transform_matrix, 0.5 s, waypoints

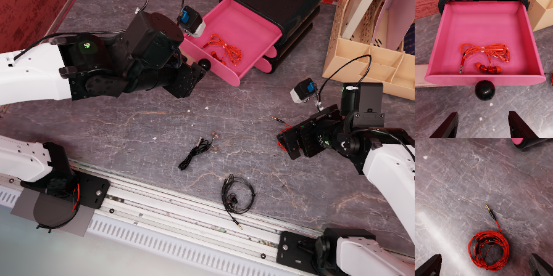R 254 -186 75, 40 44 -81, 72 -70 -3, 89. L 274 73 188, 69 -31 -66, -42 -91 0, 52. Camera -89 -65 704, 39 11 -92, 27 -96 0
right matrix: 0.574 0.715 0.398 0.254 0.567 -0.698 0.437 -0.186 0.591 -0.025 -0.806 0.075; gripper: 0.089
left matrix: 0.594 -0.417 0.688 0.274 -0.276 -0.909 -0.313 0.073 0.756 -0.004 -0.655 0.188; gripper: 0.052

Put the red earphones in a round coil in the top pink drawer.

right matrix: 0.582 0.691 0.428 0.255 0.550 -0.723 0.418 -0.189 0.599 -0.008 -0.801 0.008; gripper: 0.090
left matrix: 0.596 -0.416 0.687 0.274 -0.275 -0.909 -0.313 0.073 0.754 -0.002 -0.656 0.188
